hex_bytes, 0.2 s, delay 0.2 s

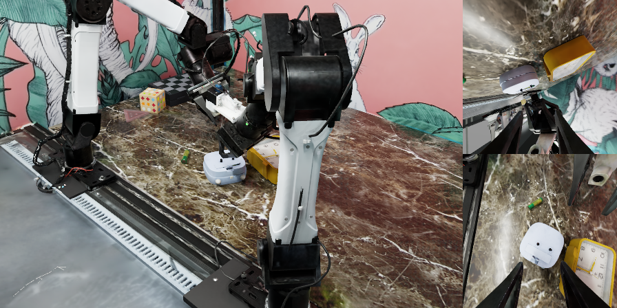R 4 487 842, -37 80 47, 68 -11 72, 53. L -20 470 961, 44 64 -63, 90 -36 26, 44. Camera 579, 0 51 86, 100 0 0

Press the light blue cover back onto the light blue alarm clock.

81B8298148D17EB6869DF7D67A68577E37F49D0AE6
